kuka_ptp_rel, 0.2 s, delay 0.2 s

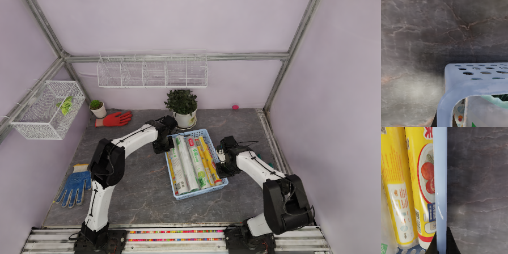R joints 14 85 51 -46 -5 1, 263 -220 62, 14 14 -98, 24 -96 -10, 5. L joints -33 126 103 -56 -6 -47, 405 70 54, 20 0 -98, 26 -96 5, 3. Camera -114 -61 879, 63 -1 -77, -1 -100 0

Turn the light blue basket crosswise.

R: PTP_REL {A1 -0.29, A2 3.43, A3 3.58, A4 -0.95, A5 -1.28, A6 -6.80}
R: GRIP(0.0)
L: PTP_REL {A1 -0.80, A2 -4.50, A3 -6.53, A4 0.50, A5 -1.29, A6 -7.40}
L: GRIP(0.0)
